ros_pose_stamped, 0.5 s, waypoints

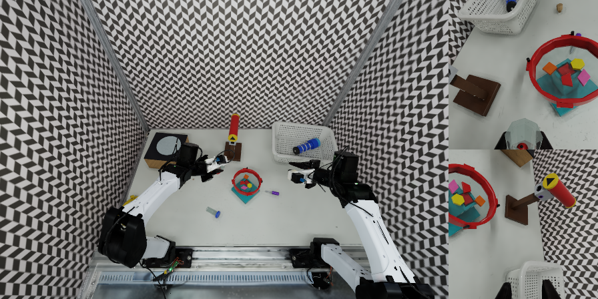R 277 -200 263, 62 65 -45, 64 -7 77, 27. L 322 90 189, 38 -74 -56, -92 -25 -30, 23. Camera -118 68 881, 62 0 -79, 0 -100 0
right_pose: {position: {x: 0.2769, y: -0.1996, z: 0.2629}, orientation: {x: 0.515, y: 0.679, z: 0.521, w: 0.059}}
right_gripper: {position: 0.0270}
left_pose: {position: {x: 0.3217, y: 0.0899, z: 0.1893}, orientation: {x: 0.659, y: -0.589, z: 0.438, w: 0.167}}
left_gripper: {position: 0.0233}

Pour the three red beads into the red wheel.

right_pose: {position: {x: 0.2781, y: -0.2002, z: 0.2715}, orientation: {x: 0.510, y: 0.671, z: 0.533, w: 0.070}}
right_gripper: {position: 0.0271}
left_pose: {position: {x: 0.3242, y: 0.0022, z: 0.1673}, orientation: {x: 0.487, y: -0.836, z: 0.254, w: -0.001}}
left_gripper: {position: 0.0000}
